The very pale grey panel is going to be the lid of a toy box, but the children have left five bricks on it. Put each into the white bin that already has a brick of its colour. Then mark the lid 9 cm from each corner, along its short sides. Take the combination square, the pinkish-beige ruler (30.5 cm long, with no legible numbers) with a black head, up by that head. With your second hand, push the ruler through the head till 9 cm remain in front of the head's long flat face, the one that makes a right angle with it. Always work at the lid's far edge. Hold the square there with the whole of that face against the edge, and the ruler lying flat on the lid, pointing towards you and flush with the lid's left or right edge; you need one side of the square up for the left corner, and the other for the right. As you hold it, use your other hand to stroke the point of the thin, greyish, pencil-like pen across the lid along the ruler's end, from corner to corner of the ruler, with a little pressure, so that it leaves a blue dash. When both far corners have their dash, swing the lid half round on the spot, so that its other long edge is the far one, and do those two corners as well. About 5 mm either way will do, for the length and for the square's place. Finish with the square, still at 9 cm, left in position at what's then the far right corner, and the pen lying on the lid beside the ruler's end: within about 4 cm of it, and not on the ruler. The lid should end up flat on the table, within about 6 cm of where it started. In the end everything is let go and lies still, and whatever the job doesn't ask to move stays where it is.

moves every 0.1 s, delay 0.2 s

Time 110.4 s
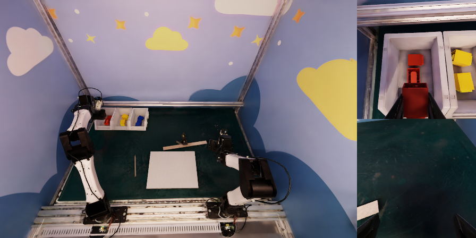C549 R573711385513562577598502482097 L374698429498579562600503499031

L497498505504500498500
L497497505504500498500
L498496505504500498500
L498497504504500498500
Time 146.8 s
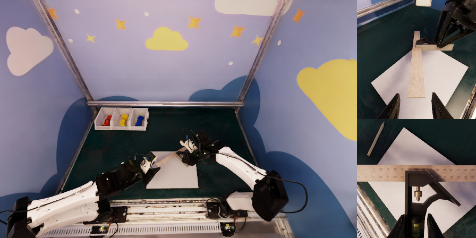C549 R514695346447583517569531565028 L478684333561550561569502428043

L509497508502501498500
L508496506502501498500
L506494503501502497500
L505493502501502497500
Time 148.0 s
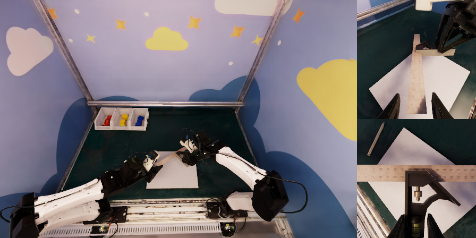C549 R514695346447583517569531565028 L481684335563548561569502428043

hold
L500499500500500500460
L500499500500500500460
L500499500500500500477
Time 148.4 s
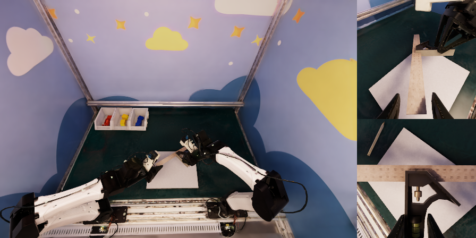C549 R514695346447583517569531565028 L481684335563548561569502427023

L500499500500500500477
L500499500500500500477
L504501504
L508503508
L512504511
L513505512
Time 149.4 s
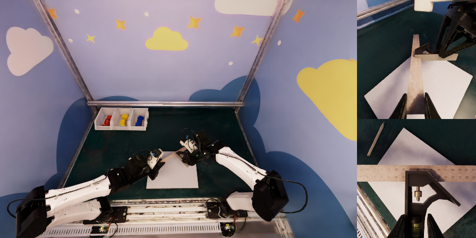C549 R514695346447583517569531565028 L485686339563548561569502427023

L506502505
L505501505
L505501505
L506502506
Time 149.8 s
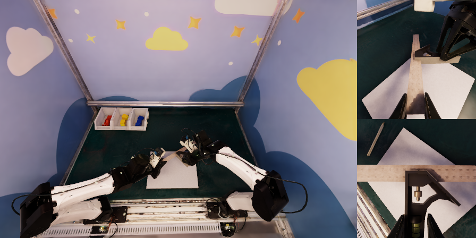C549 R514695346447583517569531565028 L487687341563548561569502427023

L507502507
L505501505
L503500503
hold
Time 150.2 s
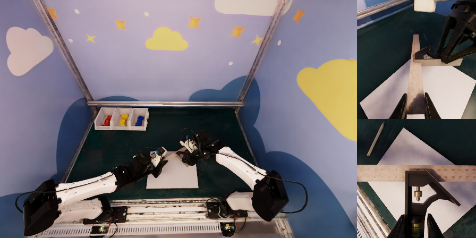C549 R514695346447583517569531565028 L489688342563548561569502427023

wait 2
L501499501500500501521
L501499501500500501521
L500499500500500501519
hold
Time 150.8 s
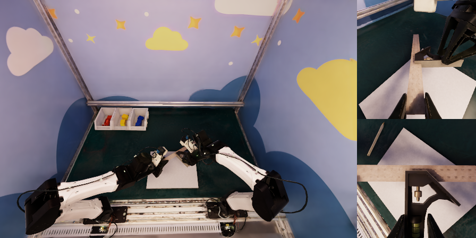C549 R514695346447583517569531565028 L489687343563548561568502427042

L498504499
L498503499
L499502499
L490497491
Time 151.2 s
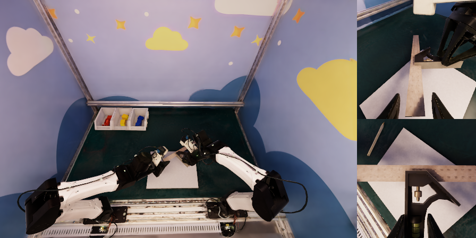C549 R514695346447583517569531565028 L489687343563548561568502427043

L481492483
R491503509502494499490 L471494481499495500490
R482506518504489498490 L464503483498490500490
R474509528506484497490 L461523493494483503494
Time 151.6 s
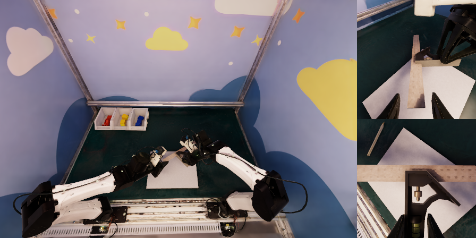C549 R514695346447583517569531566028 L486682340564546562569502428039

R469508534509481498490 L460535501492478505500
R466504535511479500490 L459536507491474504500
R465502535512479501490 L459533509492473503500
R465503533511478500490 L459529509493472502500
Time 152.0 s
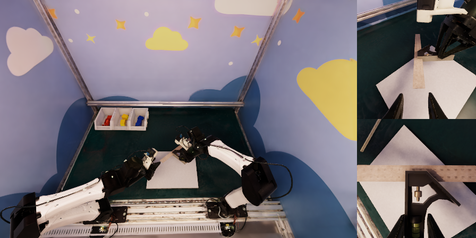C549 R509699353449585512561526575028 L477686339554549568578501438034

R466505532511478500490 L458528509494472501500
R466507531510478499490 L457529509494471501500
R467508529509478499490 L455531509494471502500
R468509528508478499490 L454531510494470502500
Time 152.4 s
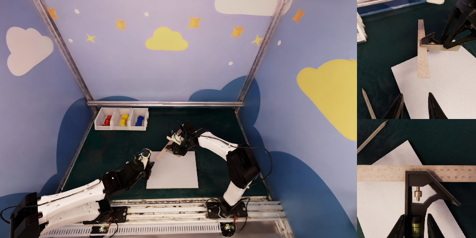C549 R499702365448585510543516589028 L466693342534554577592499460034

R469509525507478498490 L454532509493470503500
R471511522506479498490 L454531508493471503500
R472512520505479497490 L454531506494471503500
R481510509502484498490 L465523502496479502500
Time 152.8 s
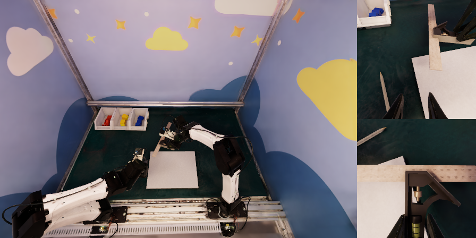C549 R489705377448585509525505597028 L455700346513560579599498486034

R483511506502485498490 L468523501496481502500
R485512502501486497490 L469523502496482503500
R482513504500486497490 L469525502496482504500
R486511500499489498490 L476520500497487504500
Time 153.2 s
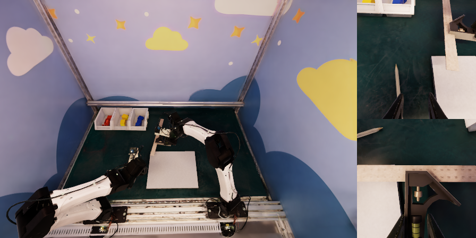C549 R483707383449586507511499599028 L447705348498563578600497505034

R492513492498493499490 L482517500499491502500
R497513486496495499490 L485516500500493502500
R497514485496497499490 L486518501500494502500
R497515486496497499490 L487517501500495502500
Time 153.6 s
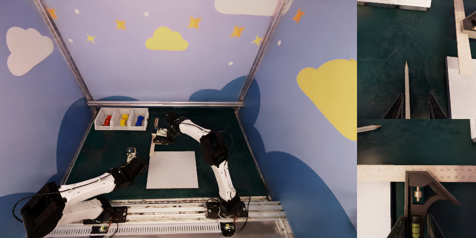C549 R480710385450586505502495600028 L443709350491565576599498514034

R496515487497498500490 L488515501501495502500
R496513489497498500490 L490514501500496502500
R496513489498498500490 L491514500500496502500
R496510490 L490513500500496502500
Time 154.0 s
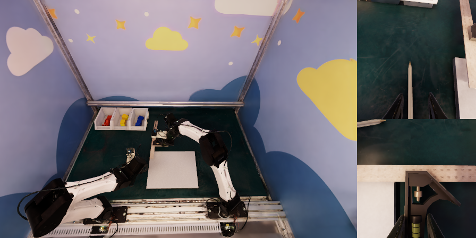C549 R480713382450587503500496600028 L442712351488565575599499516034

R497508492 L491511498500497502500
R498506493 L491509496500498502500
R498504494 L491508496500498502500
R499504494 L491508495499498503500
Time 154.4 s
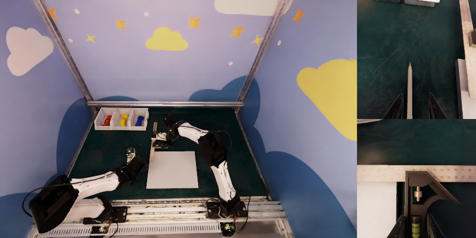C549 R479715381450587503499496600028 L442714352488564575598498518034

R499505494497500500490 L491507495499498503500
R499504494497500500490 L491507495499498503500
R499503495 L492507495499498503500
R499502496 L494504497
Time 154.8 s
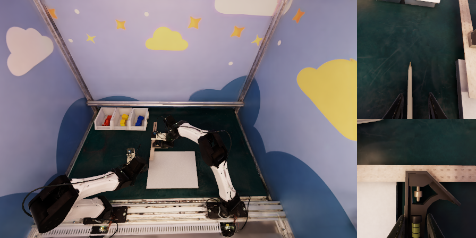C549 R479715381450587503499496600028 L441714352487565575598498518034

R500502497 L496502499
R500502497 L498501499
R500501498
hold
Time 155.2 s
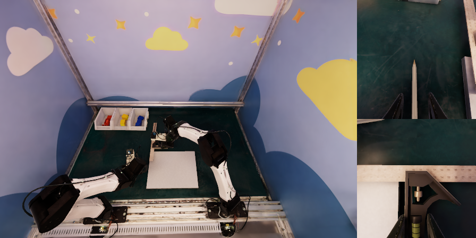C549 R479716380450587502499497600028 L440715351485565575598500519034

hold
hold
R500502498 L499507503
R500504497 L498511506
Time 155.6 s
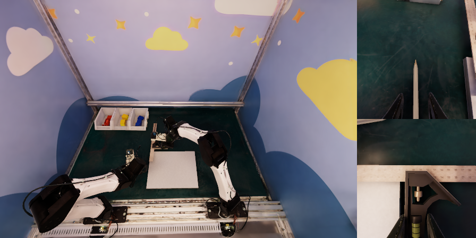C549 R479716380450587501499498600028 L439715351484564575598501520034

R500506496 L498513508
R499505496 L501510509
R498503497 L505507509501502498500
R498502498 L506506508501503498500
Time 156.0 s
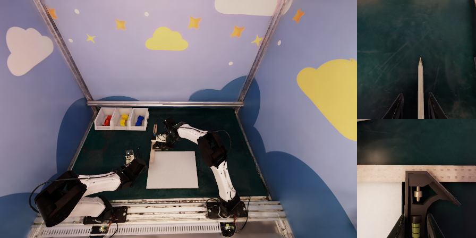C549 R479718379451587500499499600028 L437720351481565573597503522034

R498499500 L506503506501503498500
R498499500 L506504504501503498500
R499500498501500500490 L506505503501503498500
R500502497 L505508502500503498500
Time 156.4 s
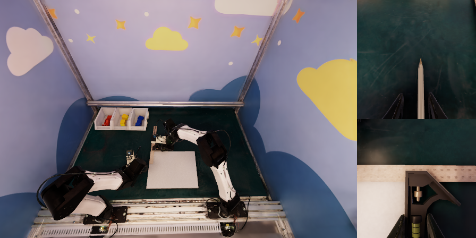C549 R479720377450587500499500600028 L437722353481564574597503522034

R501501497 L505505502500503498500
R501501497 L505503502499503499500
R502501497 L504503501498503499500
R503501497 L504503500498503499500
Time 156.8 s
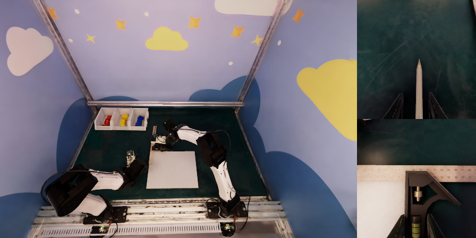C549 R478720377449586500499500600028 L438723354482563575597501522033

R503501497 L503503500498503500500
R503501497 L503503500498503500500
R503501497 L503503499498503499500
R504501497 L503503499
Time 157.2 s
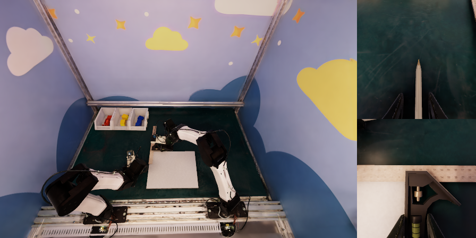C549 R478720377448585500499500600028 L438723354482563576598501522033

R504501497 L502503498
R504501498 L502502498
R504501499 L501502498
R504501499 L501502498
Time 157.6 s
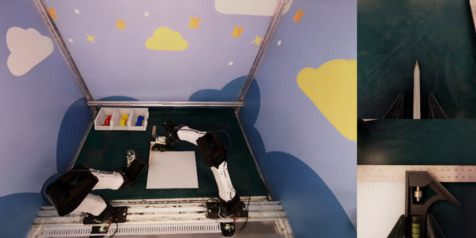C549 R477720377448586501499499600028 L438723354484563576598501521033

R504501499 L501502498
R504501499 L500502498
R504501499 L500502498
R504501499 L500502498
R504501499 L500502498
R503501499 L500502498
R503501499 L500502498
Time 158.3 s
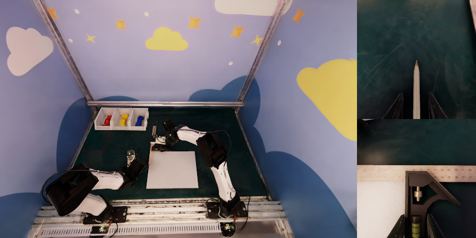C549 R478720377449586501499498600028 L438723354484563576598501521033

R502501499 L500502498
R502501500 L500502498
L500502498
R501501499 L500502498
R501501500 L500502498
R501501500 L500502498
L500502498
L500502498
L499502498
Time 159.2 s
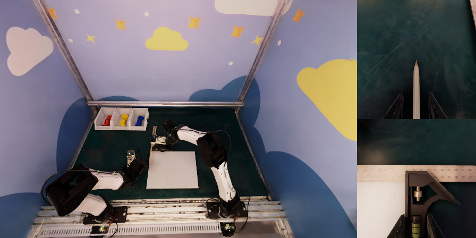C549 R478720377450586501499499600028 L438723354484564576598501520033

L499501499
L499503499499500501480
L499504499499500501480
L500504499499500501475
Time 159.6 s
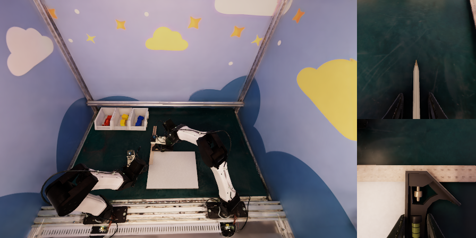C549 R478719377450587501499499600028 L438723354484564575598501520025

L501504499499500500485
L501504500499500500493
L500504500499500500493
L500504500499500500493
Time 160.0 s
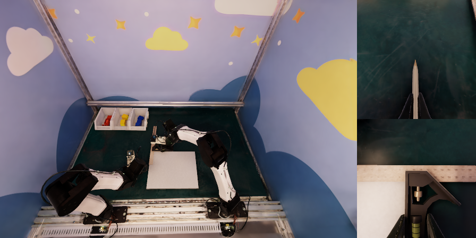C549 R478719377450587500499499600028 L438723354483563575598501521007

L501504500
L501504500
L501492500
L501479500
L504471500498504501493
L505464503498508504493
L509464509499513506493
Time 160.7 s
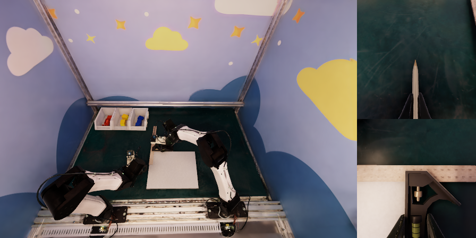C549 R478719377450587500499499600028 L438723352486567573598501518007

L511466512499517508493
L512470513499520509493
L513471513499522509493
L515468515500523509493
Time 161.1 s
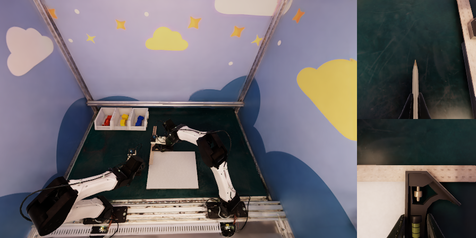C549 R478719377450587500499499600028 L441718349495576565600507499007

L516466517501523508493
L516466517502524508493
L515467517502524507493
L515467517502524508493
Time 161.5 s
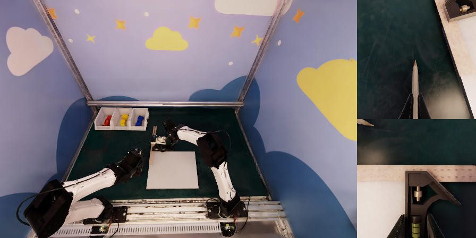C549 R478719377450587500499499600028 L445716347505583556596512473007

L515467518502524508493
L515468518502525508493
L514472517501525508493
L513473516500525509493
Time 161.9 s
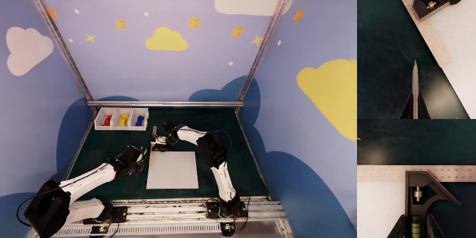C549 R478719377450587500499499600028 L449711347513588545585513449007

L513473517500525509493
L513473517501525509493
L511475516501525508493
L511476515501525508493
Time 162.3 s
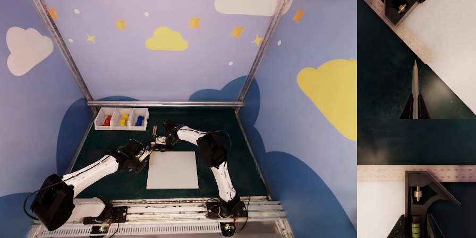C549 R478719377450587500499499600028 L453708346517593533570512430007

L511477515500525509493
L511477516500525509493
L511477515500525509493
L511478513500526509493
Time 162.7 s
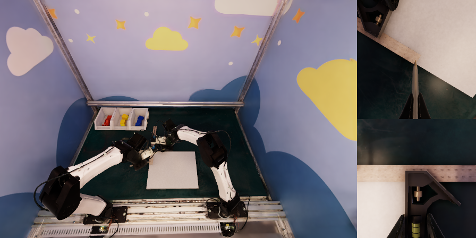C549 R478720377450587500499499600028 L457704346518597518547508412007

L511479512499526509493
L511480511499527509493
L511482510498527509493
L506495510500523507493
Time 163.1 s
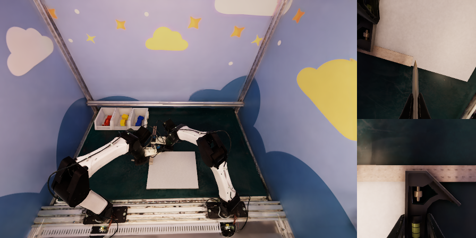C549 R478720377450587500499499600028 L461700346514599505524502403007

L503506511501518506493
L499508511503512504493
L498509515506508503493
L497508516507505502493
